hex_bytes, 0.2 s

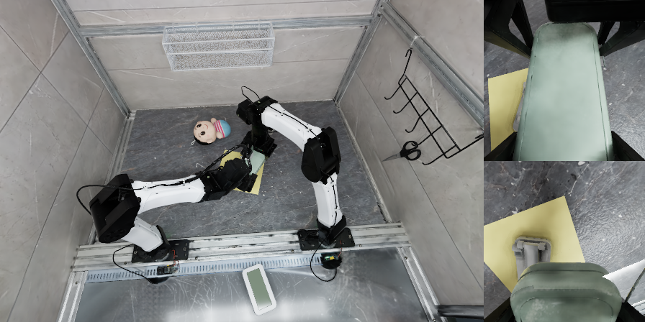R 64 747 519, 2 100 -2, 86 -3 -52, 77. L 9 745 430, 39 65 65, 86 1 -51, 77. Camera 871, 0 84 54, 100 0 0

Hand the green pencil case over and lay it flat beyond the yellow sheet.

8068028008008008000028038028058008008009C8
